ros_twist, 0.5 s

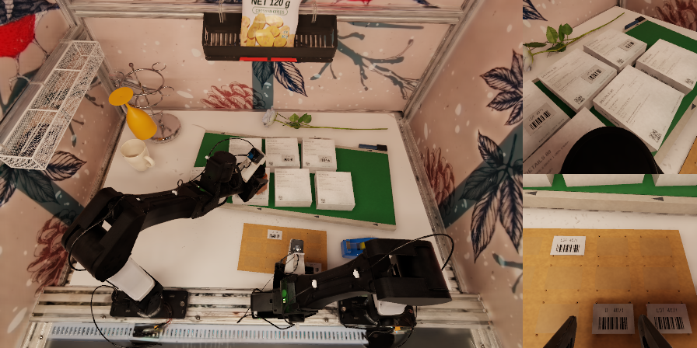R 112 -79 43, 73 -5 -69, -7 -100 0, 54. L 344 21 137, 55 -66 -51, -77 -64 0, 42. Camera -128 10 886, 54 1 -84, 3 -100 1

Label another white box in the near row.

right_twist: {linear: {x: 0.001, y: -0.001, z: 0.000}, angular: {x: -0.01, y: 0.00, z: 0.00}}
right_gripper: {position: 0.054}
left_twist: {linear: {x: 0.000, y: 0.000, z: 0.000}, angular: {x: 0.00, y: 0.01, z: 0.00}}
left_gripper: {position: 0.000}
